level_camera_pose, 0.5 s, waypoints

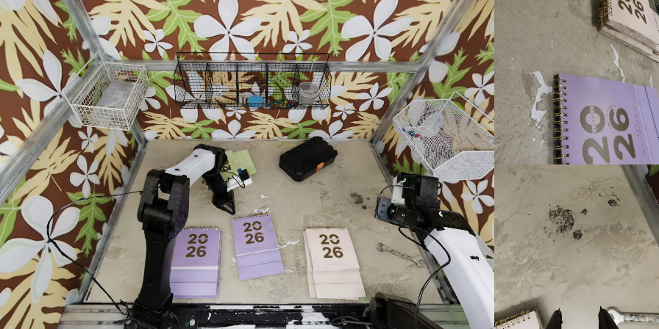R 432 629 322, 20 82 53, 94 0 -35, 29. L -53 734 381, 43 83 -37, 7 -44 -90, 29. Camera 795, 0 78 63, 100 0 0
R608657331520582553594500465029 L487684345543583463507456410029

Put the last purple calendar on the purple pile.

R608657331520583553594500465029 L489682347546582465515454412030
